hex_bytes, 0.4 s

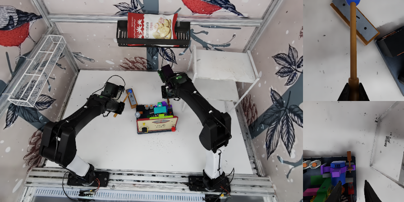R 107 748 527, 7 90 42, 99 -10 6, 33. L -184 821 482, 16 90 41, 93 0 -37, 14. Camera 932, 0 84 54, 100 0 0

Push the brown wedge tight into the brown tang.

83A80BA76867720815A36800800800800800800FFF
